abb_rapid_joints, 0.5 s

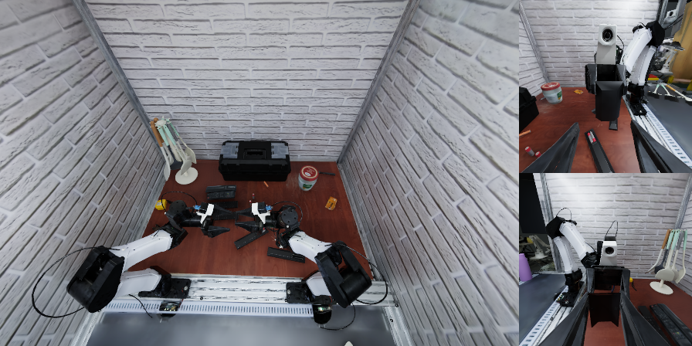R joints 33 78 28 69 -59 14, 199 -11 281, -3 99 15, 100 3 3, 40. L joints -24 72 27 44 65 1, 205 38 242, 0 -100 -1, -100 0 1, 70. Camera -112 -102 932, 63 2 -77, 3 -100 -1
T_ROB_R: MoveAbsJ [33.2,78.3,27.6,69.0,-58.9,13.9], vmax, fine, tool0;
T_ROB_R: g_MoveTo 39.6;
T_ROB_L: MoveAbsJ [-23.7,72.2,26.6,44.2,64.8,0.8], vmax, fine, tool0;
T_ROB_L: g_MoveTo 69.8;

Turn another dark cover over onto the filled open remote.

T_ROB_R: MoveAbsJ [33.8,79.6,27.8,67.7,-56.0,14.0], vmax, fine, tool0;
T_ROB_R: g_MoveTo 29.3;
T_ROB_L: g_MoveTo 70.1;
